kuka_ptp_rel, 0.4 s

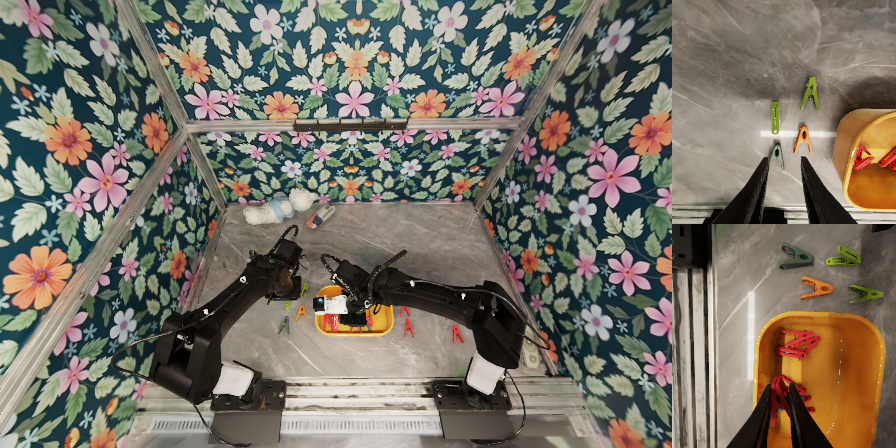R joints 57 103 75 -46 -12 -33, 184 44 105, -4 36 -93, 100 4 -2, 18. L joints -22 81 55 -53 -4 -22, 261 216 104, 19 1 -98, 1 -100 0, 32. Camera -109 54 904, 63 1 -77, 0 -100 -1

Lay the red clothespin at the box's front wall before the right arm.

R: PTP_REL {A1 0.07, A2 -0.19, A3 0.16, A4 -0.31, A5 0.10, A6 0.34}
R: GRIP(3.7)
L: GRIP(31.6)
